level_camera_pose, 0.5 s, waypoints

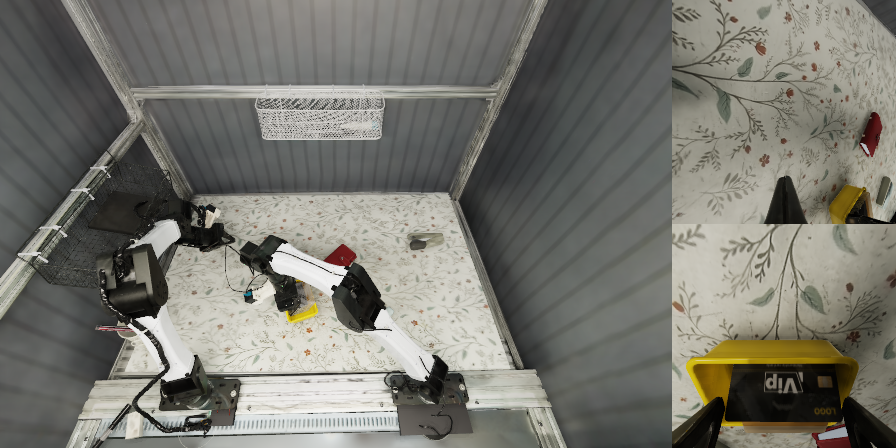R -148 816 377, 10 99 3, -33 0 94, 84. L -367 787 566, 55 73 40, 80 -60 0, 0. Camera 886, 0 78 63, 100 1 0
R463704344510599503467500594084 L408697391555573540580440500000

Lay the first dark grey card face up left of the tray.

R455695350473596491469500595082
